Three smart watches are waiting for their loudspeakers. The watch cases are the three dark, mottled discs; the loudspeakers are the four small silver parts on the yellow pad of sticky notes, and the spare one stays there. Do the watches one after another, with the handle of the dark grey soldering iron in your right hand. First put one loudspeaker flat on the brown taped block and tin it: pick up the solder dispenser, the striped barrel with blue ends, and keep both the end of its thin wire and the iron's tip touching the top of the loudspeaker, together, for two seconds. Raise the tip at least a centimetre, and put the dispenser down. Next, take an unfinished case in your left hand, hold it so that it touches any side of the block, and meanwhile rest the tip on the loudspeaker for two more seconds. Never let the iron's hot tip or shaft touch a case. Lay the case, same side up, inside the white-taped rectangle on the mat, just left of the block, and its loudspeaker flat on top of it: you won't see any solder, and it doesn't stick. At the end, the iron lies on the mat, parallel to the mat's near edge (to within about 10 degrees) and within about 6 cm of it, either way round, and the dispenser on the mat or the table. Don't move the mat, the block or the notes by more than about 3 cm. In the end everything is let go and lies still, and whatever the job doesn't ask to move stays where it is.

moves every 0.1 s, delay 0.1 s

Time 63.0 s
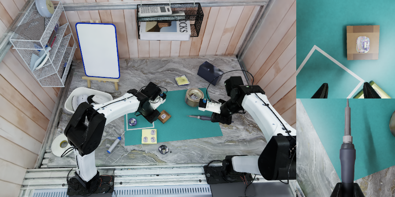C556 R565688347474596509532499595015 L492704361524595521568499427051

L448485500517508482508
L468490503516509484508
L480498503514510487500
L497502503511510490500
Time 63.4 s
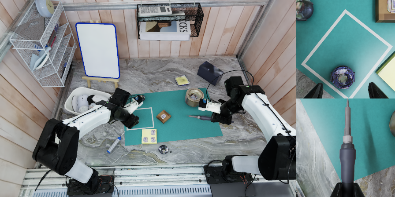C556 R565688347474596509532499595015 L470704358534589530569498427063

L505503504509508492500
L509496505508506493500
L508493506507504494500
L506494504505503495500
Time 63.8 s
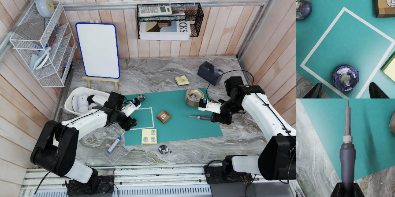C556 R565688347474596509532499595015 L470706359540586533564499424064

L505495502504503496500
L504496500503503497500
L503496500503503497500
L503496500502502497500
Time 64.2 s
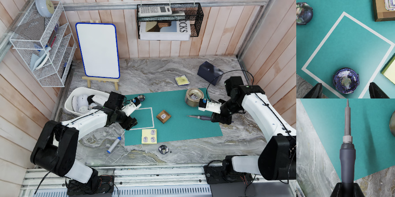C556 R565688347474596509532499595015 L470706359541585533564500423064

L502496501502501498500
L502495501
L501496501
L500497500
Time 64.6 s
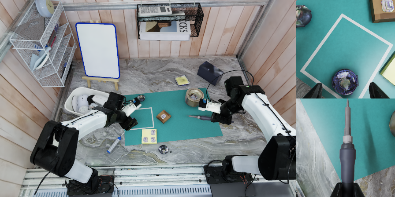C556 R565688347474596509532499595015 L471706359543584534563500422064

hold
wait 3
L499506500
L499511500
L499516500
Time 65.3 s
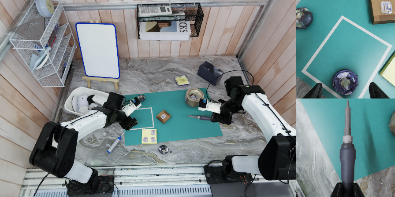C556 R565688347474596509532499595015 L471705359543583535562500422064

L498519502
L499520503
L499519503
L500515503
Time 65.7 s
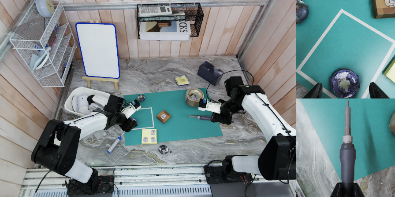C556 R565688347474596509532499595015 L470710358543583534563500422064

L500512503
L500510503
L500510502
L499509501
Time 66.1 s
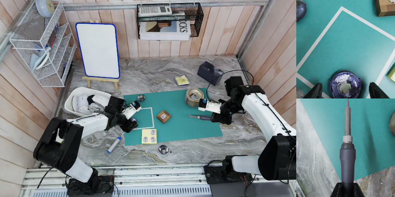C556 R565688347474596509532499595015 L471712359543583535562501422064

L499508500
L499507500
L499507500
L499508500
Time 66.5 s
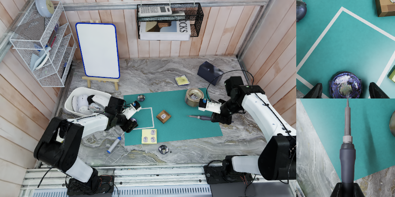C556 R565688347474596509532499595015 L471712359544583536562501422064

L499506500
L499503500500500500465
L500501501500500500465
L500500500500500499481
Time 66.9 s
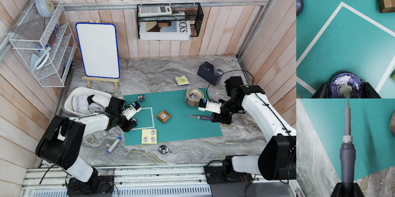C556 R565688347474596509532499595015 L470714359543583535563500422046

L500500500500500500487
L500500500500500500487
L500500500500500500487
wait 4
L501493499
L501486499
L505472498
L509457498
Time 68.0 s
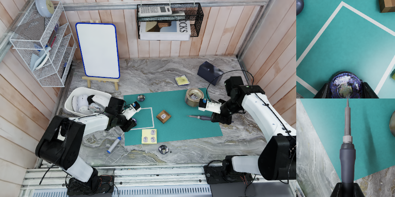C556 R565688347474596509532499595015 L470713359543584534563500422044

L527457499501498499490
L541467496501496499490
R495501501 L554485490498493501490
R490502503 L557494490497490502490
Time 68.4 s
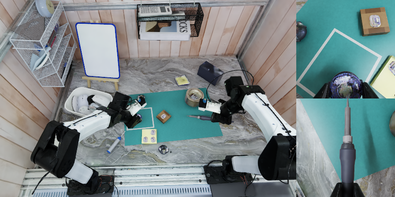C556 R565688347474596509532499595015 L480702358546582535561500421044

R479504507 L549502497498488502490
R469507511501500499490 L539507502499487501490
R461509515 L522511508501488501490
R457508519503503499490 L514512512502489500490
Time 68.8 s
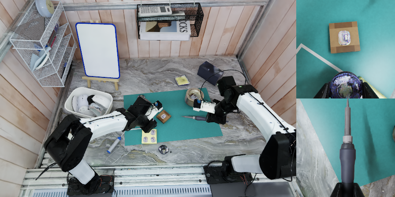C556 R558689347474596507529500596015 L497706353543584532563497422044

R457510522504505499490 L508508514504492499490
R458510525505505499490 L507505512505494498490
R465513523505506500490 L507503509505496498490
R472514521505505500490 L505504506504497499490
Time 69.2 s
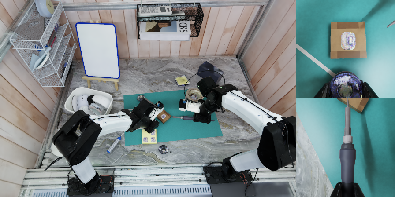C556 R544694350476597507528500596015 L499710356541584535567497426044

R482512517505505500490 L503505504503497501490
R488510514504503500490 L501504503502498501490
R493506510503502500490 L501502502502498501490
R496505506 L500501502
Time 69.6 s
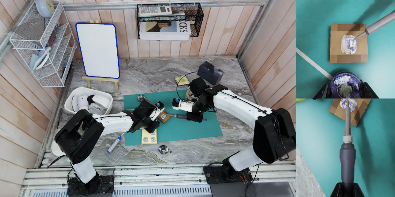C556 R539697354476597510532498595015 L500712356542583536568498427044

R498503504
R498503503
R498503502
R498503502
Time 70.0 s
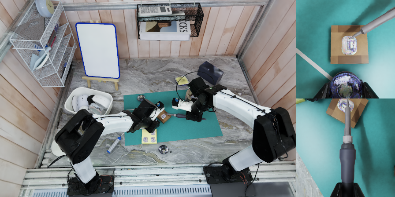C556 R538697355476596511532497595015 L500712357542583537568498427044

R499503501
R500502500
hold
R500502499
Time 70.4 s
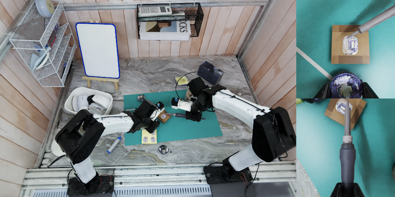C556 R538697356476596512532496595015 L500712357540583538569499428044

R500502498
R501502498
R501501499
hold
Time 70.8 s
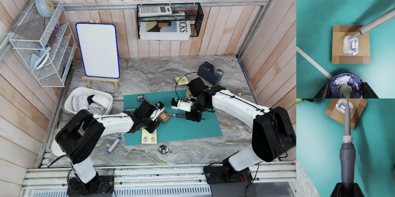C556 R538698355476596512532496595015 L500712357540583538569500428044

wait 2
L501503500
L501506500
L502506501
L503505501
L505501503
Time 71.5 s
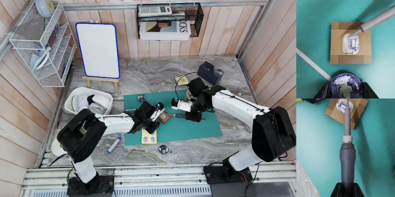C556 R538698355476596512532496595015 L500714357540584538569500428044

L505500503
R501503500499500500490 L504500503
R502507500497500499490 L504500504
R502510499496500498490 L504499504
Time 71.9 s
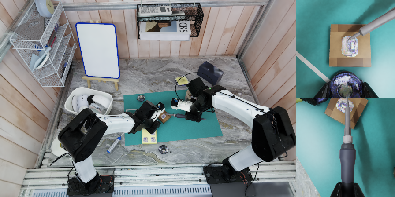C556 R538698355477597511532497595015 L500714357541583538569500428044

R502510499496500498490 L504499503
R501506500 L503498502
R501503500 L503498502
R501502500 L503498502
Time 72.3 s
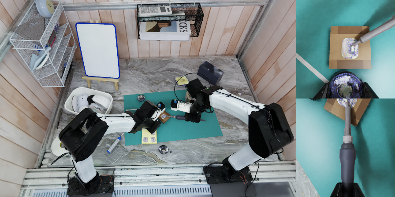C556 R538701355478597508532500595015 L501714358541583538569500428044

R501502500 L503497502
R501502500 L502498502
R501502500 L501498501
R501502500 L501498501
R501502500 L500498501
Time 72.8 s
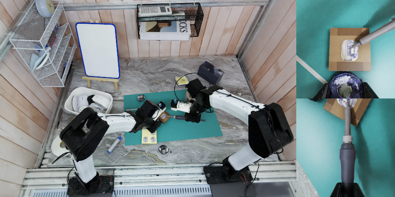C556 R538701355478597508532500595015 L501714358540583538569500428044

R501502500 L501498501
R501502500
R501502499
R502501499
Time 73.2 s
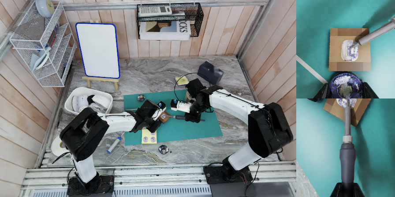C556 R538702355478597508532500595015 L502714358540583538569500428044

R502501499
R502501499
R501501499
R501501499 L501498501
R501501499 L501498501
R501501499 L501498501501500499490
hold
L501499501
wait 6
L501499501
L501499501
L501498501
L501498501
L501498501
L501498501
L501498501
L501498501
L501498501
L501498501
L501498502
L501498502
L501498501
L501499501
L501498501
L501499501
L501499501
hold
hold
hold
L501499501501500499490
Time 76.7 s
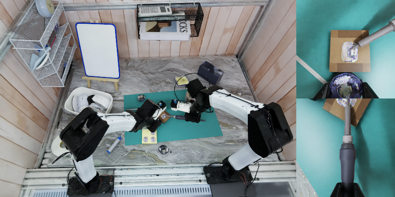C556 R538702355478597508532499595015 L502713359541583538569500428044

L502498502
L502498502
L502498502
L502498502
L502498501
L502498502
L502498501
L501498501
L501498501
L501498501
L501499501
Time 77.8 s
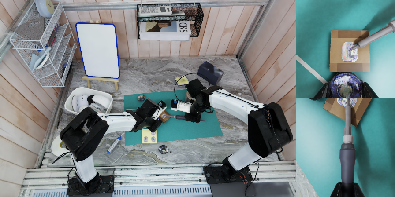C556 R538702355479597508532499595015 L502713359541583539569500428044

hold
L501499501501500499490
hold
hold
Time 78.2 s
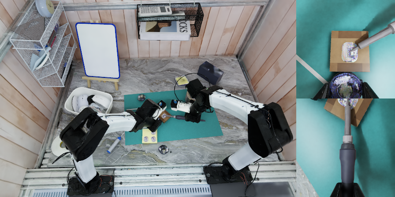C556 R538702355479597508532499595015 L503712359542582539569500428044

hold
L498502498
L498502498
L498502498
L498502498
L498502498
L498502498
L498502498
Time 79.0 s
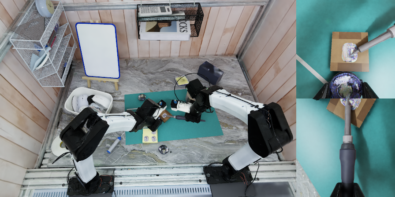C556 R539702355479597508532500595015 L503712360542581540569500428044

L498502498
L498502498
L498502498
L498502498
L498502498
L498502498
L498502498
L498502498
L498501498
R499497500 L494497495
R499495501501500501490 L490493492
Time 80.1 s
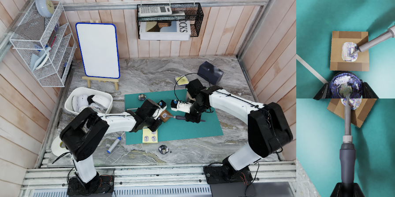C556 R539702355479597507532500595015 L503712360543581540569500428044

R499489502504500502490 L485481490
R498484504506500503490 L483472490
R497475506509500504490 L468476497501500501490
R497469507512500505490 L453486503502501501490
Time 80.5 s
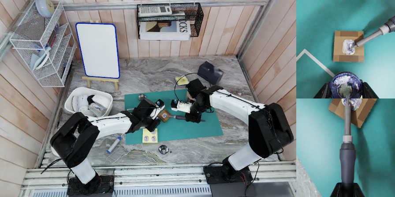C556 R538701355478597508532499595015 L500704357544579542569500428044

R501469506511500505490 L438500510503500502490
R504472505509500504490 L435506513503502502490
R514479501505500502490 L451511508502504502490
R523484497502500501490 L466512505501506501490
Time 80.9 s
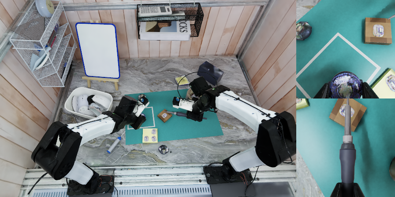C556 R539694355474595516532493594015 L480703361541578547573503432044

R532486494500499500490 L485516500499507501490
R536488489499498499490 L495519496496507501490
R538490486498497498490 L500519496495505501490
R538491483497496498490 L499522496494504502490
